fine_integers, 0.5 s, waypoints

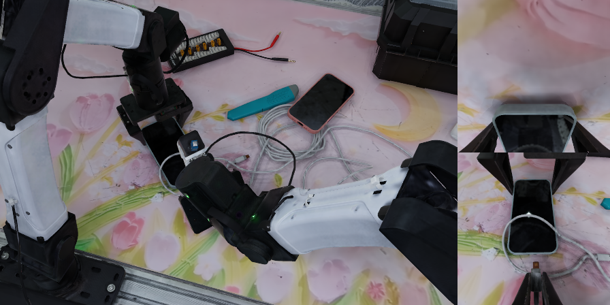R 195 131 45, 54 53 -66, 71 -71 1, 10. L 304 245 16, -7 -6 -100, 70 -71 -1, 73. Camera -126 -15 720, 50 15 -85, 26 -96 -1
19516,13074,4522,-24078,-10024,-11020,953,30414,24485,1596,28739,11834,-1412,7340

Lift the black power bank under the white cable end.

19804,13587,4504,-24143,-9807,-11088,0,30504,24527,3675,28634,11781,-1759,3179
